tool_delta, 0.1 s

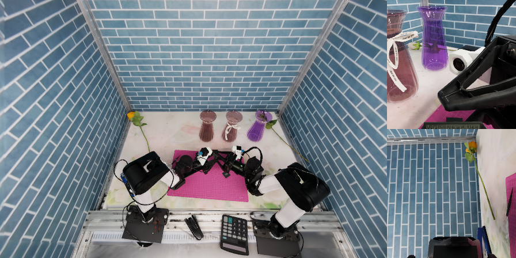R 123 730 420, -83 1 56, 0 100 -2, 55. L 109 735 419, 87 5 48, 48 -1 -87, 35. Camera 887, 0 77 64, 100 0 0

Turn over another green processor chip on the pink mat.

R502501498500500499501 L500500497500500500465
